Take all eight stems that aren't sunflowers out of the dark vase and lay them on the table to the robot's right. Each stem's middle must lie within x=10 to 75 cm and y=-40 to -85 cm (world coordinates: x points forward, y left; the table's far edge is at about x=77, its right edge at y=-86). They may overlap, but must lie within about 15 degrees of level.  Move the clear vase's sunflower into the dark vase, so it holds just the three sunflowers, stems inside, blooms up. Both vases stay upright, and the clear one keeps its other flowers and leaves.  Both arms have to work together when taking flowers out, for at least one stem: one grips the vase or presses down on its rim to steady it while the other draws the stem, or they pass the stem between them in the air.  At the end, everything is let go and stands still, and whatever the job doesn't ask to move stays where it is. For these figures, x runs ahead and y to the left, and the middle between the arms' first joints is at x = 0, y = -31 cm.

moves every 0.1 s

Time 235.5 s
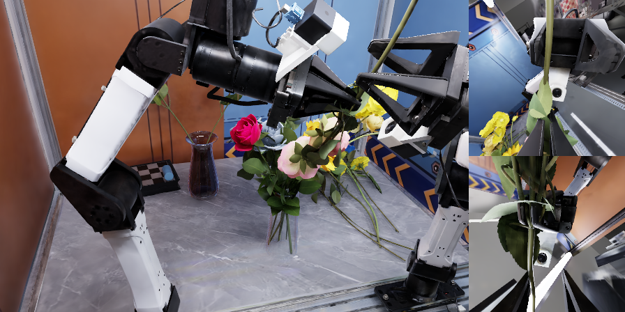C529 R533524345409476532460549423045 L538539359596524483474548416007

R494485514498499503500
R495484516498499504500
R495484517498499504500
R497484515498499504500
R500485513497499504500
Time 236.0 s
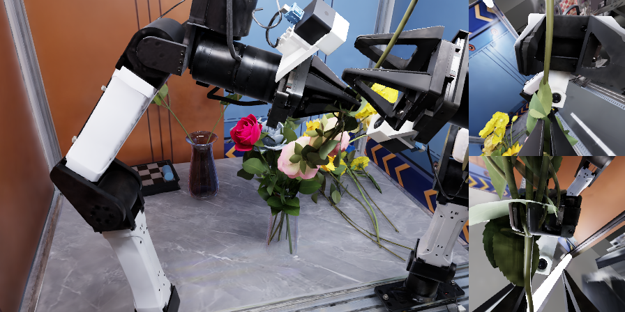C529 R530523347408476533460549423045 L538539359596524483474548416007

R502486512497499505500
R502487512497499505500
R502488511498499505500
R502488512498499504500
R503489511498500504500
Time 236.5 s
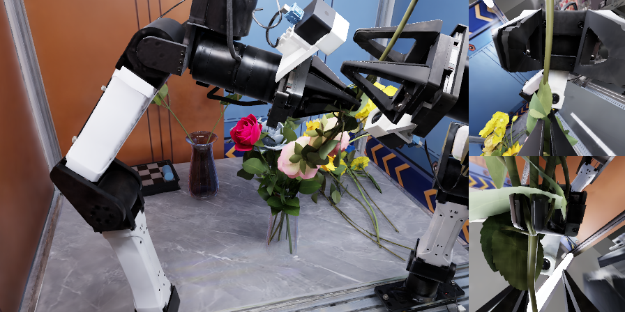C529 R530521348409475532459548422045 L538539359596524483474548416007

R503492508498500503500
R501497503
hold
hold
hold
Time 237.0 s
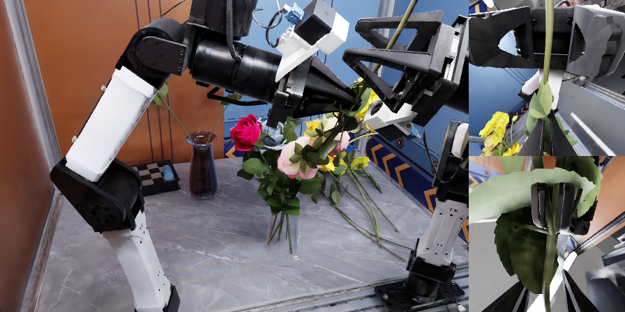C529 R531519350409473532459545421045 L538539359596524483474548416007

hold
R500502499
R499502498
R499501499501500499460
R499500499501500499460
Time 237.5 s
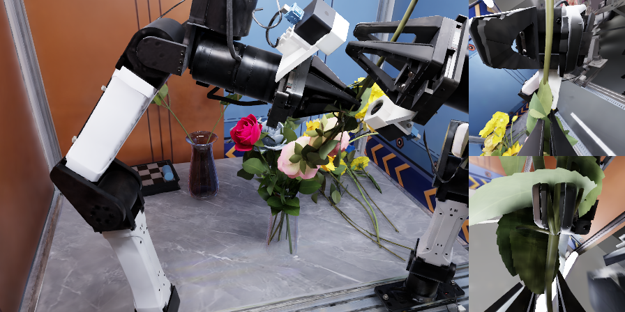C529 R531519350409473533458544421014 L538539359596524484474548416007

R500499500501500499475
hold
R500498501
R501497502
R501497502
R501497502
R501497502
R500497502
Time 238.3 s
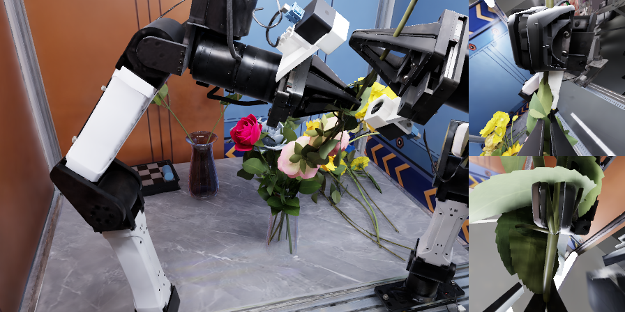C529 R531519350409473532458545421001 L538539359596523484474548416007

R500497502
R501498502
R501498501
R501499501 L500502499
L500502499
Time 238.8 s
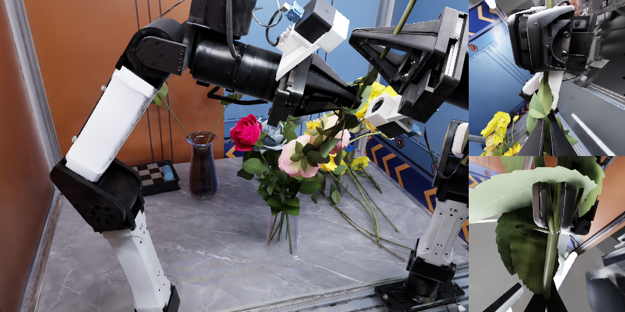C529 R531519350409474532459546421001 L538538359596523484475548416007

L500502500
L500502500
L500502500
L500502499
L500502499
L500502499
L500502499
R500497501 L500502500
R501494501 L500502500
R501492501 L500502500
R501491500 L500503499
R501492500 L499504499
R501494501 L499505500
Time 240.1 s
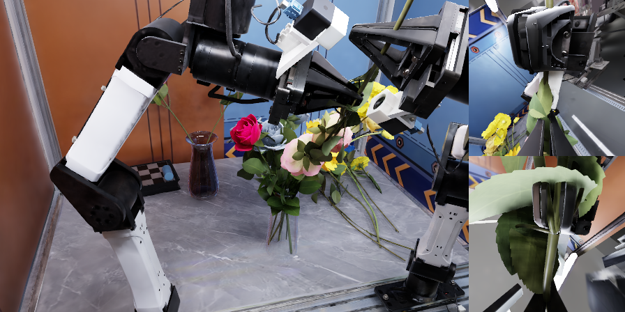C529 R530518350409475533459546421001 L538537359596521484475548416007

R502494501 L499506501501499503494
R502495501 L499506501501499503494
R502495501 L499506501501499503494
R502495501 L499506501501499503494
R502495500 L499506501501500503494
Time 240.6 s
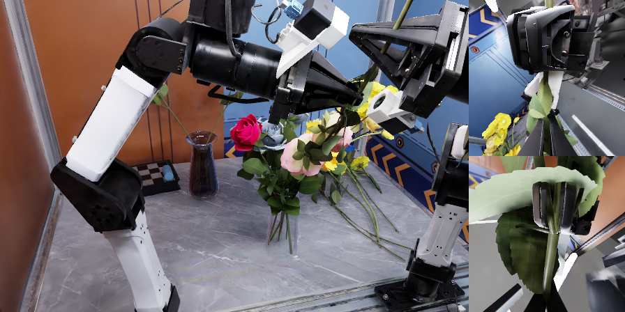C529 R531517350409475533459546421001 L538537359596521484475548416007

R502495501 L499506500
R501495501 L499506500
R501496501 L499505501
R501496501 L499504501
R501496500 L500505500
R501496500 L500505500
R501496500 L500505500
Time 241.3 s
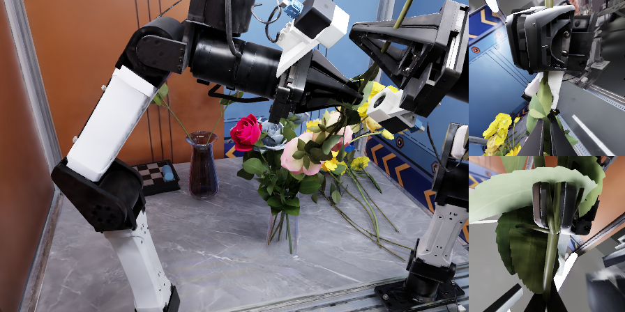C529 R531517350409475533459546421001 L538537359596521484476549416007

R501497500 L500505501
R501497500 L500505501
R501497500 L500505501
R501497500 L499505500
R501497500 L499505499
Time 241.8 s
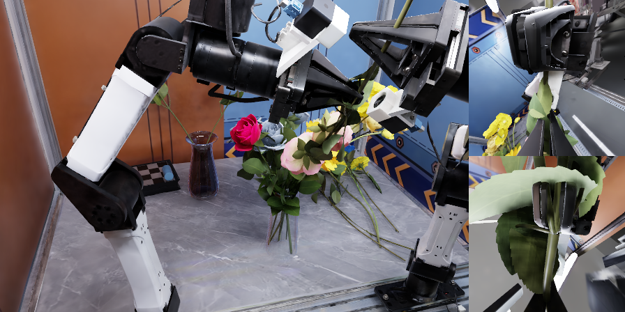C529 R531517350409475533459546421001 L538537359597521484476549416007

R501497500 L499505499
R501497500 L499505500
R501498500 L500505501
R501498500 L500505501
L500506500
L499506499
L500506500
L500506500
L500506500500500502524
L500505500500500502524
L488502503500500502518
R498507500500502496500 L477489504
R498508500501502495500 L464485504498501497500
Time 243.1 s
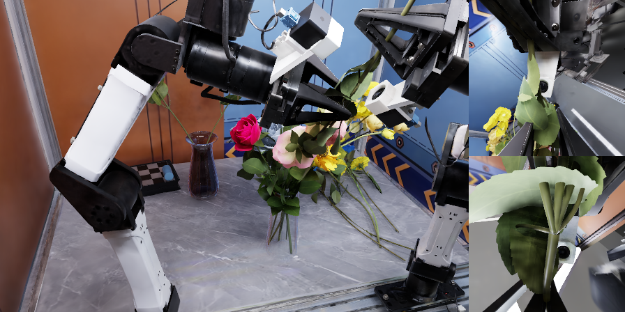C529 R531514350410469531458542420001 L535540361595528487474550417030

R497510501501503494500 L454481504497502495500
R497511501500503493500 L462480500497503494500
R486508510503504495500 L470477505498500487500
R473506517507504497500 L482473511499497480500
R463504522511504499500 L489472517499494475500
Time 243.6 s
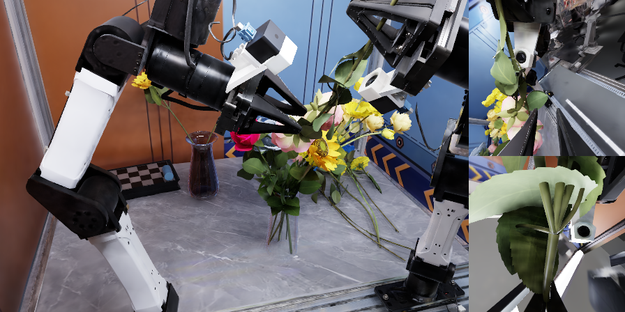C529 R529511357412468534454547424001 L521548365592537489472545416030

R468504511509501500500 L497459512500496472500
R474508509510499497500 L503452515502496468500
R476513511511500494500 L505452520504494467500
R475516520512501492500 L508463528505490470500
R479514519508502494500 L506458518506494471500
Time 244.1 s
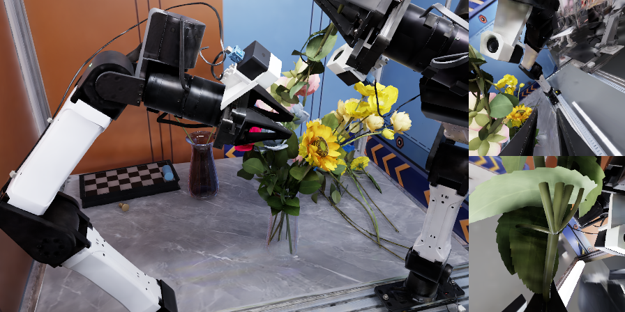C529 R522509370413464534451558435001 L520554374596528501487546412030

R484516521507502493500 L503456519508494470500
R485519521508502491500 L501458523509493470500
R483523527510504489500 L500466530510490471500
R485521521507503490500 L501461520511494473500
R488522522506503490500 L500461518512495473500
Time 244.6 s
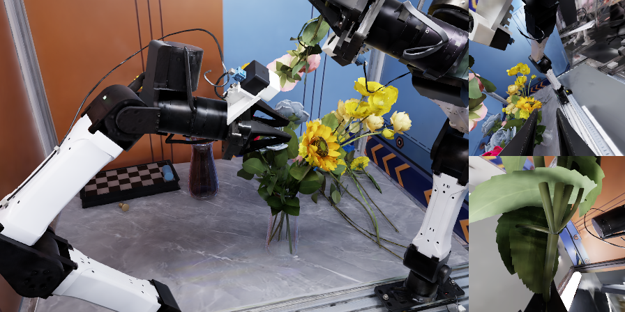C529 R522510384412466534452568445001 L521560385597520515504547412030

R488524524506504489500 L498463520514494473500
R487528532507506488500 L495471526514491473500
R487525524504505490500 L495465517513494475500
R490525524504504490500 L495465514514495475500
R490526527504504489500 L494466514515494475500
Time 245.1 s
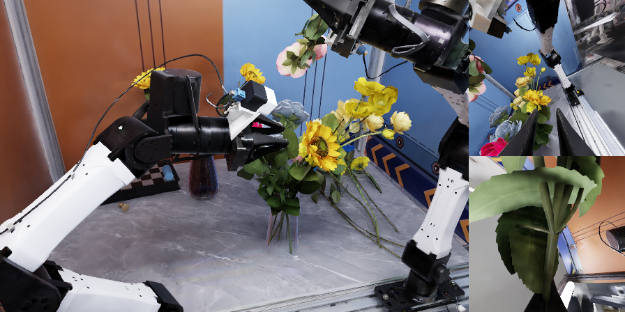C529 R523513398412471536456578455001 L521569395596512527518549415030

R490530534505506487500 L492477518515493476500
R491526526503505490500 L493470513514494478500
R492526525502505490500 L494470511515495478500
R492528528502505489500 L494472508516495478500
R492531536503507487500 L493482511516494479500
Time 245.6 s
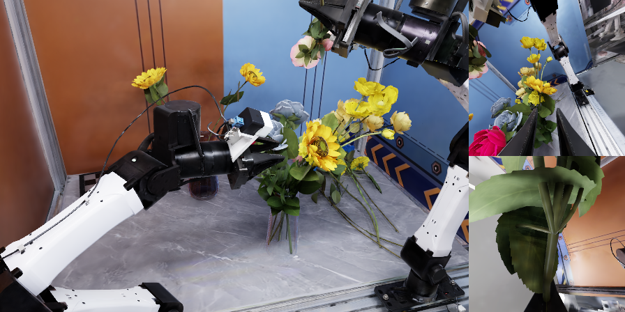C529 R526518412412477541462586466001 L521580402594506534527549417030

R492527528501505489500 L493475509515494480500
R494527527500505489500 L494472509515494480500
R494529530500505489500 L494472510516493479500
R496531538500507488500 L494481512516492479500
R495527530499506490500 L493476510515493481500
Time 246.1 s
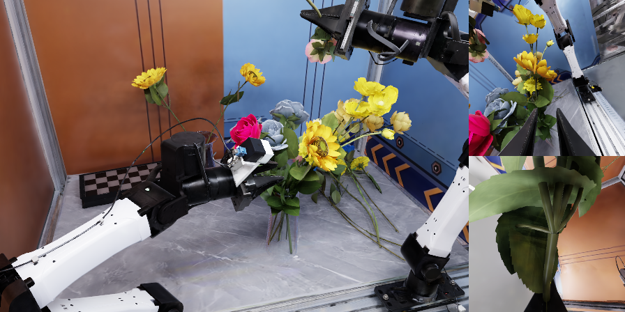C529 R530524426413486546471592474001 L522594407592504540533549420030

R496527528498505490500 L494473511515493480500
R497530531498505490500 L495470512516493479500
R500533541499508488500 L496480513516492480500
R498528532498506491500 L496474510515493481500
R498527530498505490500 L497472511515493481500
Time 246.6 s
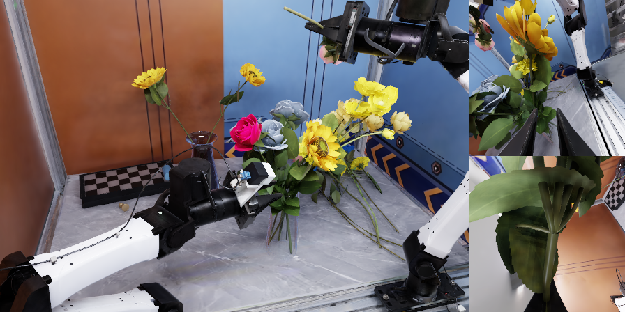C529 R534531437414495551481595477001 L522606413588502547540550423030

R499530532498505489500 L498472512515493480500
R502534540499507488500 L499482513515492480500
R499529532499506490500 L498476509514494481500
R500528531499505490500 L496459504515495481500
R502528534499506490500 L493441500517497479500
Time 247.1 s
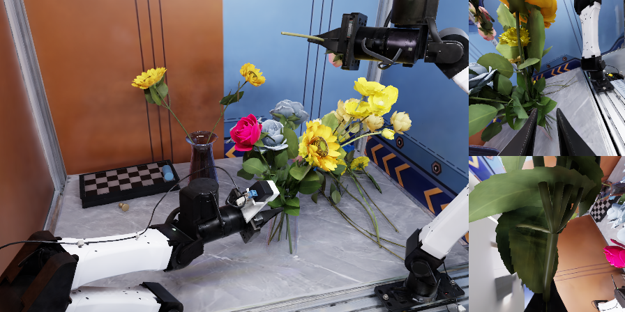C529 R538539448417506555492597478001 L524618418585502553545550426030

R506532541499508489500 L494440497516498480500
R503528535498507491500 L494445496514499482500
R501524529498505492500 L494449496513499483500
R501521527499504494500 L494450497513499483500
R501521529499505494500 L495453497512499484500
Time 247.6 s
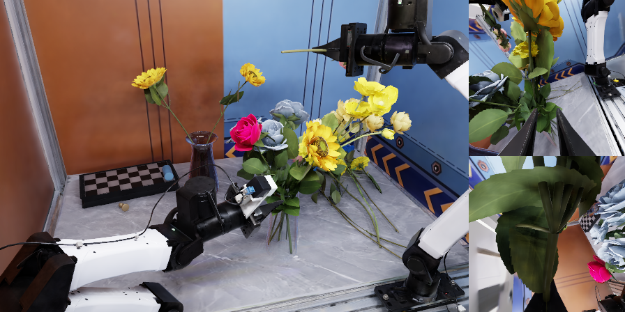C529 R543547457420515558502598478001 L524613418584495554549550429030

R500521528498505494500 L496458497511500486500
R500516524499505496500 L496465497510500489500
R498514523499505497500 L497470497509500491500
R498514523499506497500 L497475497507500493500
R499513523499506497500 L498481498506500495500
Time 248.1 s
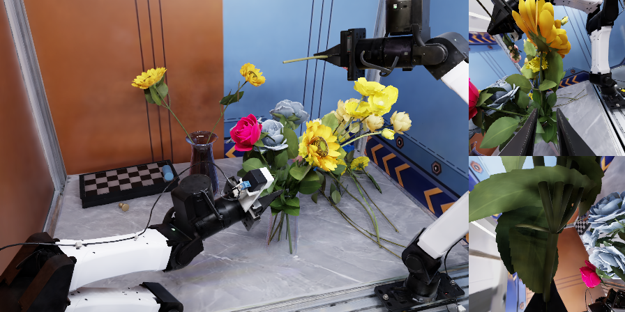C529 R545550460421519558507597478001 L523606417583484553553551432030

R499513524499507497500 L499487499504500496500
R499514525498507497500 L500494499
R498514524498507498500
R496513522498506498500
R495511521498506499500 L500503500
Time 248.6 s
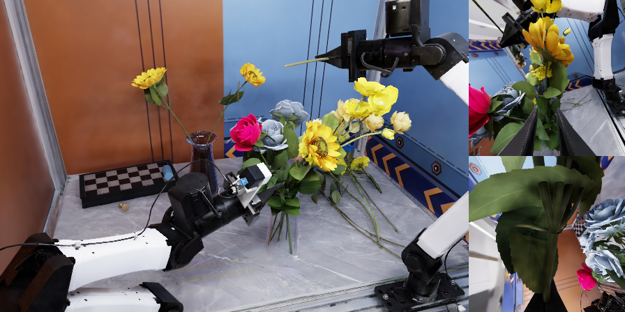C529 R546552461422521559510597479001 L522603417583479552555551434030

R496509520498506500500 L500503501
R496508520498507500500 L500503501
R496509520498507500500 L501504501
R496507518499506500500 L501503500
R498502514499505501500 L500503500
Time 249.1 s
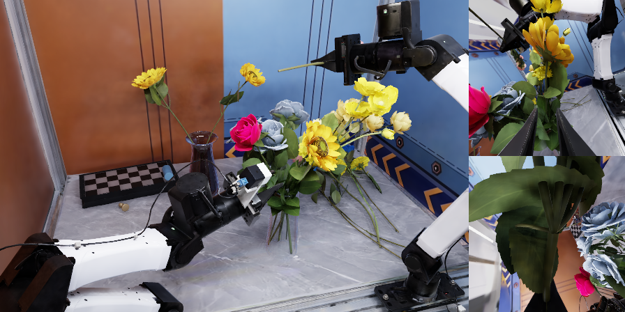C529 R544556465424524560512596476001 L522603417583479552555551434030

R501496508500504502500 L500502500
R502493503501503503500 L500503501
R502493500 L501504501
R502494498 L500503500
R501497497 L500502500
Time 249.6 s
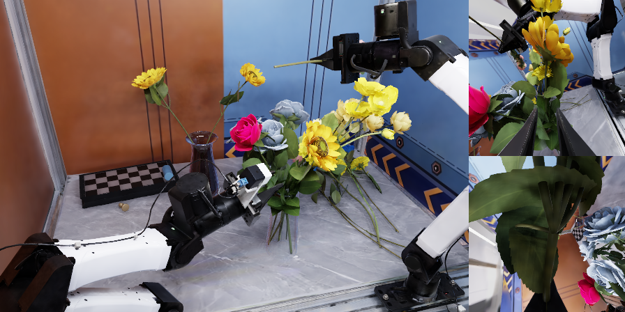C529 R544555467426523563509597476001 L523603417583480553555551434030

R501498496
R501498496
R501498497
R501499498
hold
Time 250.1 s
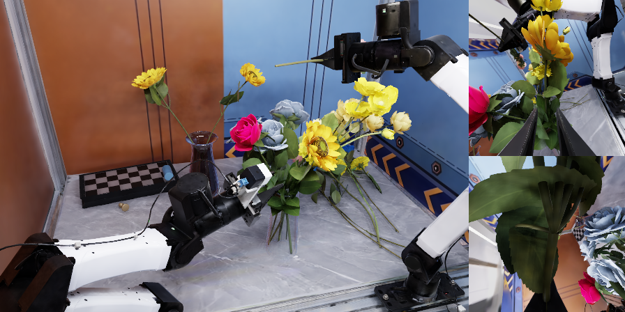C529 R545554467426522563508597476001 L523603417583480553555551434030

hold
R506509509500500496500
R512518520499501493500
R517527529499502489500
R510529523498500489500
R508535523497497487500
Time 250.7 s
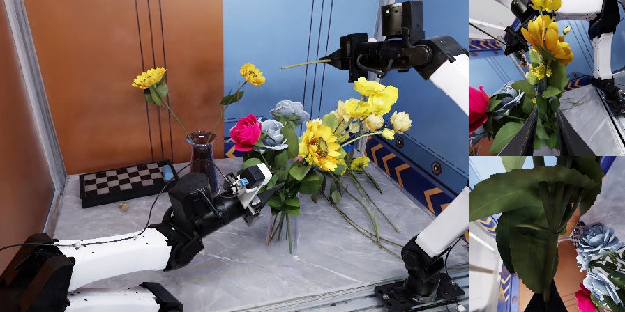C529 R552557474431524568512597477001 L523603417583480553555551434030

R509539525496497486500
R514543531496498485500
R509538523496497488500
R509538522496496488500
R512538522496496488500
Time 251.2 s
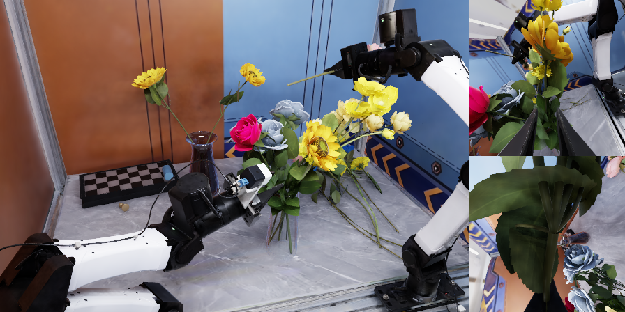C529 R558566484435534569523594475001 L523603417583480553555551434030

R517541526496497487500
R512538521495496488500
R512540519495495488500
R514541518495495488500
R519545520495496487500
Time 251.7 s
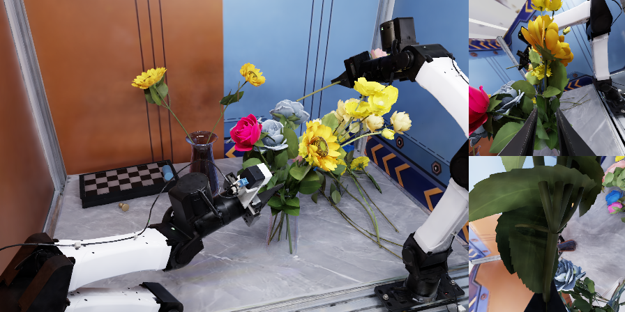C529 R566576493440542568534590473001 L523603417583480553555551434030

R514540516494496489500
R514543512494494488500
R516546508493493488500
R521552507493493487500
R516546505493494489500
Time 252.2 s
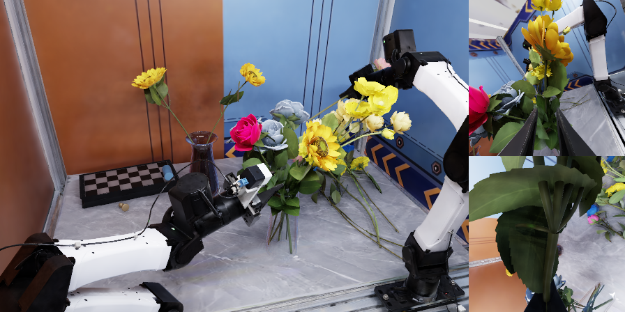C529 R574588499446552565546584471001 L523603417583480553555551434030

R514547500492492488500
R514547495492491488500
R518552492491491487500
R514547492491492489500
R514546488491491489500
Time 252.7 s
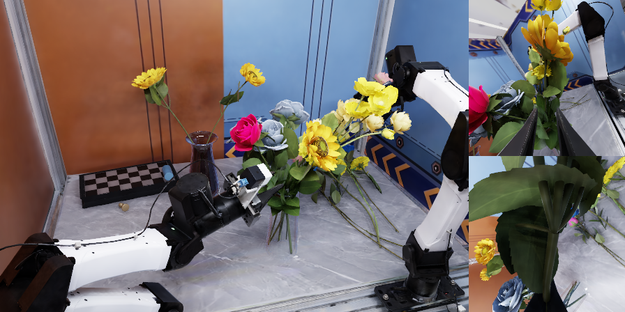C529 R581602498450563559559575470001 L523603417583480553554551434030

R514546485491490489500
R518552481490490488500
R514543482490491490500
R514541479491491490500
R515540478491491490500
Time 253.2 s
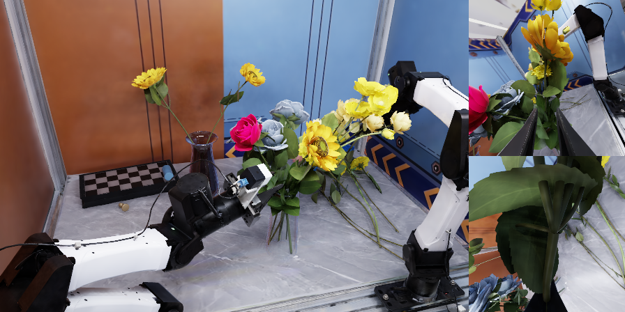C529 R587615494454573550570565470001 L523603417583480553554551434030

R519548474490491488500
R516538476491492490500
R516536475491492490500
R516536474491491489500
R519543470490490488500
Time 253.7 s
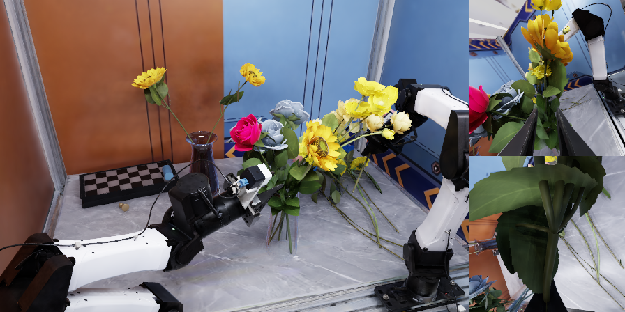C529 R593628488460582541580553471001 L523603417583480553554551434030

R515537473490492490500
R515536472490491489500
R516537472490491489500
R518543469489490487500
R515536473490492490500
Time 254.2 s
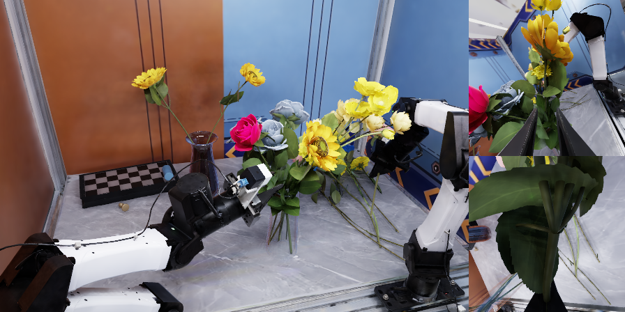C529 R599642481469590530589539475001 L523603417583480553554551434030

R513535475490490488500
R512538477490489486500
R510538477489490487500
R508544480490491489500
R504544485491492491500
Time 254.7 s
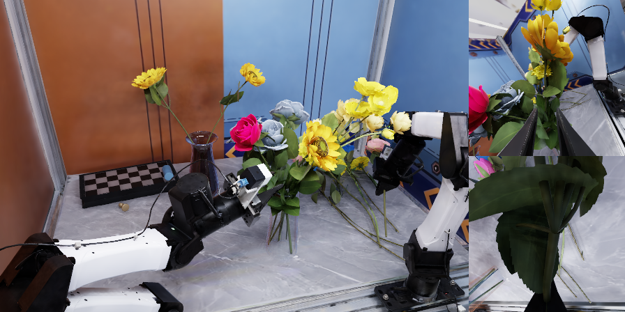C529 R603653476480596521595524481001 L523603417583480553554551434030

R502544488492493493500
R501538490493494494500
R500531492495496496500
R500527492495497498500
R499524491495498499500
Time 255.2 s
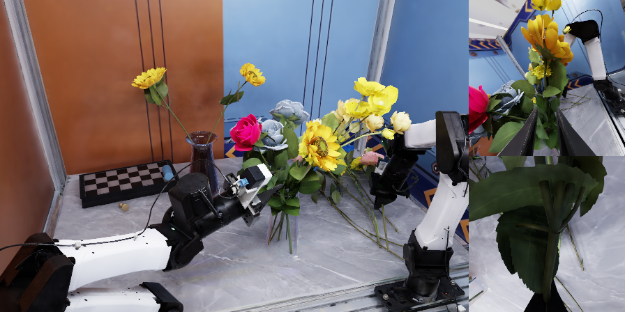C529 R604664475485597519597518485001 L523603417583480553554551434030

R499522490495498500500
R499520489494499500500
R499519489494499500500
R498520488494499500500
R498520487493499500500
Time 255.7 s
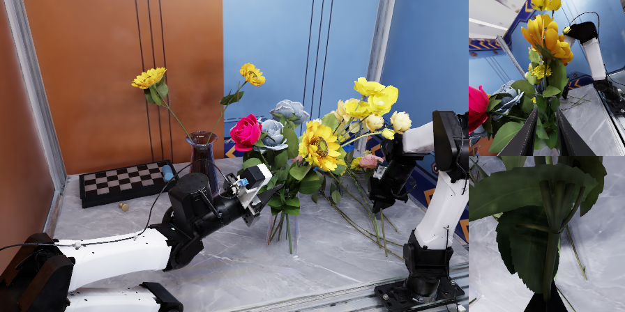C529 R604668476485597520597518485001 L523603417583480553554551434030

R498518486493499501500
R498514487493499501500
R498512486493499501500
R498511485493499501500
R498511485492499501500
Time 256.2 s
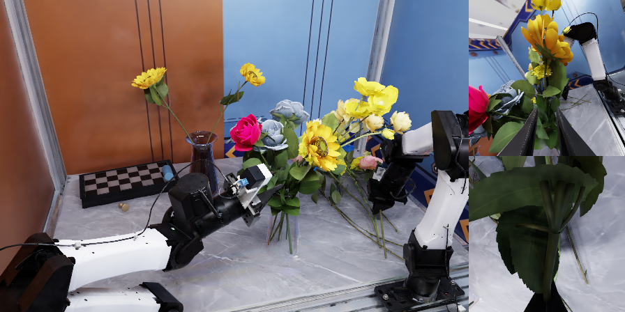C529 R604669477485597520597518485001 L523603417583480553554551434030

R498511484492499501500
R498510485493499501500
R498506488495499500500
R498503492497499500500
R499500497
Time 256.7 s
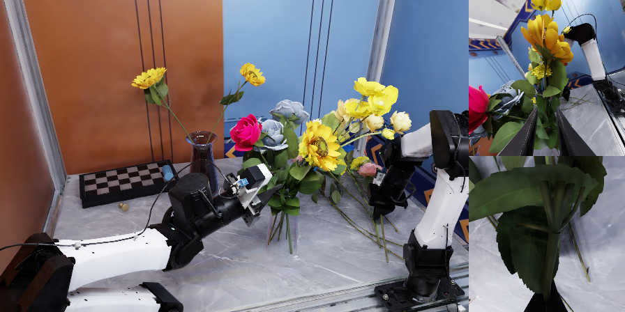C529 R604672474485598515597517485001 L523603417583480553554551434030

R499500499
hold
hold
hold
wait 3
R500499501500500500530 L507494506500501502492
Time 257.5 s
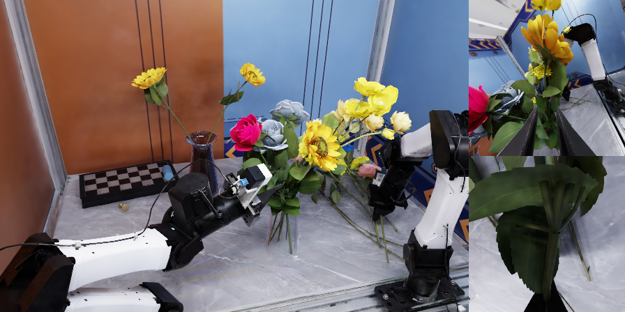C529 R604672473485598514597517485005 L523603417583480553554551434028

R500499501500500500530 L514489512500502503492
R501484499500500500520 L521484515500502502495
R502471498 L522482516
R502468499 L516482510
R503464500 L513482508503501499500
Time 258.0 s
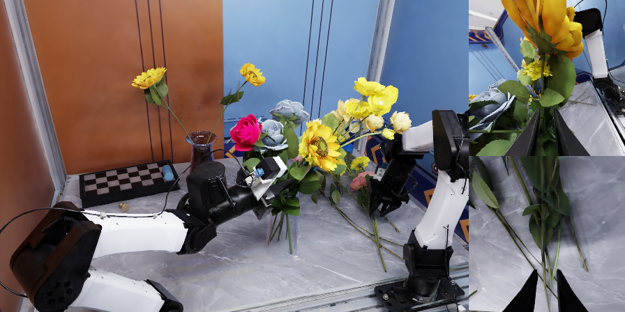C529 R604667473485598514598517486029 L530605423585488552550550430022

R504468497 L511479505504501497500
R504471495 L511479506504500497500
R504474496 L510483505504500498500
R504477496 L508484505504500498500
R504483498 L507483506504499498500
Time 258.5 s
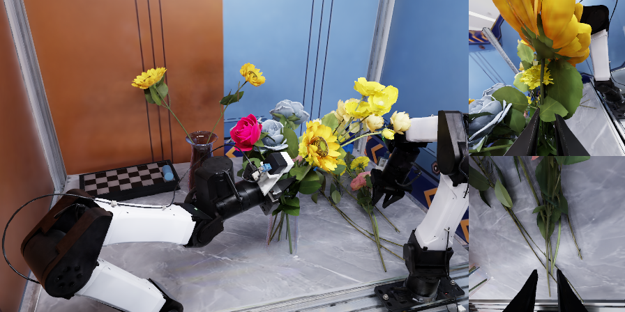C529 R604659472485598512598517487029 L533603425585488551549550429022

R504487499 L508483506504499498500
R504490500 L508484506504499498500
R504491502503502501500 L508484506504499498500
R503491503503502501500 L508485507504499498500
R503491503503502500500 L507485506504499498500
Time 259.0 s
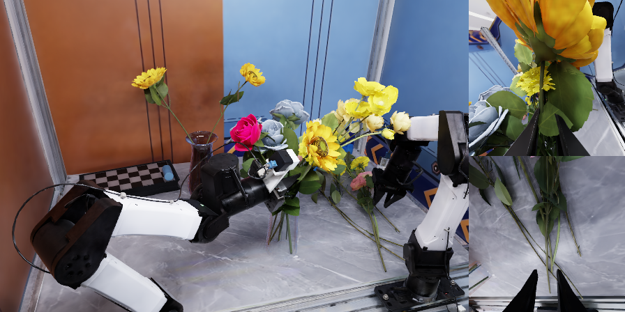C529 R604658471484598512598517486029 L536603426586488550549551429022

R502492503503501500500 L505485504504499497500
R502494502 L503485502504499497500
R501498501 L502485502504499497500
L501486502503499498500
L501487503503499498500
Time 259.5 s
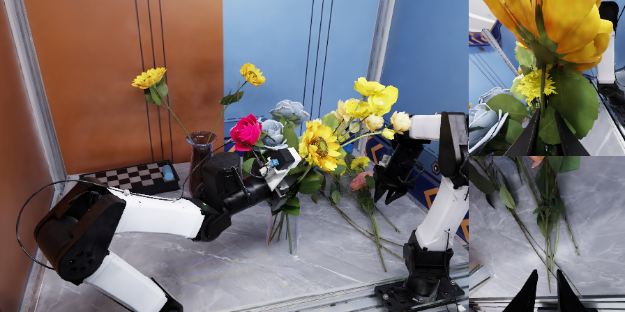C529 R605656472484598514597518486029 L537601427585486550549551430022

L501489502503499499500
L501494501
hold
hold
hold
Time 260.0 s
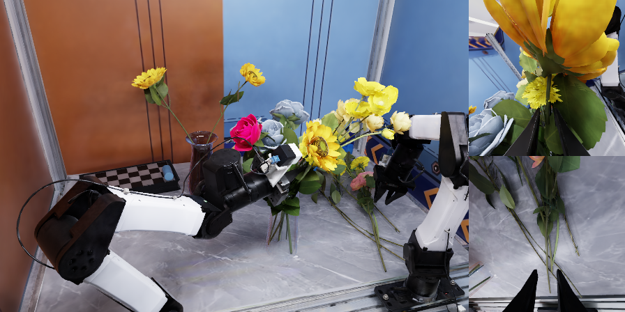C529 R605656472484598514597518486029 L537599427585484550550552431022

hold
R498501514506498505500 L500501501499500500478
R495501528513496509500 L499501501500500500478
R494501539518495513500 L499501501500500500492
R493503544521493515500
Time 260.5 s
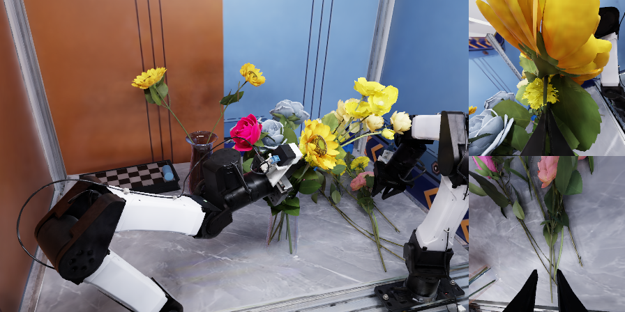C529 R604655479476594525596527490029 L537599427585484550550553432003

R492505544521492516500 L493489496500503497500
R491505543522491516500 L487478493500506495500
R491503543522490516500 L486464488501508494497
R492502542523489516500 L489454484501509494497
R493501531518491512500 L496465485500508497497
